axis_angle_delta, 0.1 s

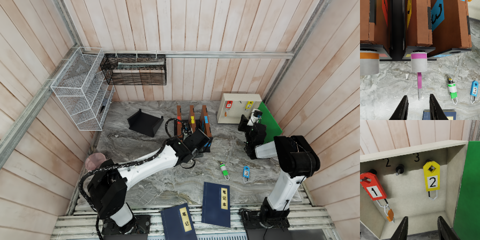R 490 -321 144, 99 -13 -11, -14 -98 -14, 40. L 280 2 165, 52 -25 -82, -2 -96 28, 27. Camera -106 90 878, 62 -3 -78, -4 -100 1

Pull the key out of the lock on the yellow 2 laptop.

right position: 1.2 -1.4 1.1; rotation: -0.77 -0.52 -0.36 6.6
left position: 0.0 0.0 0.0; gripper: 2.8
